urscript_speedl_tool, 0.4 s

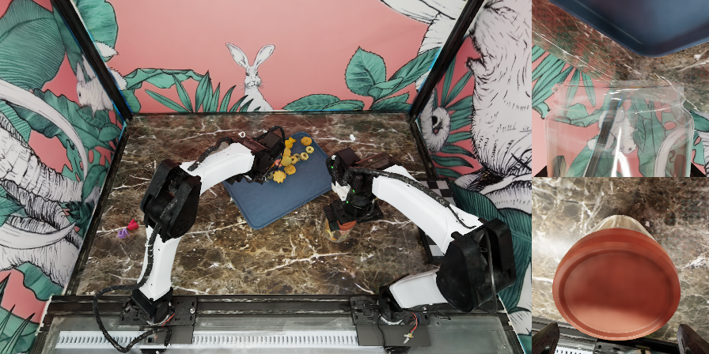R 214 749 343, 1 100 -3, 97 0 25, 93. L -137 742 561, -60 55 58, -48 33 -81, 82. Camera 871, -1 83 55, 100 2 0

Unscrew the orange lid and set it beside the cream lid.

speedl(in_tool([0.044, -0.005, 0.026, -0.01, 0.02, -0.01]), a=5) # right
rq_move(0) # right
speedl(in_tool([-0.024, -0.004, 0.047, 0.12, 0.33, -0.65]), a=5) # left
rq_move(142) # left
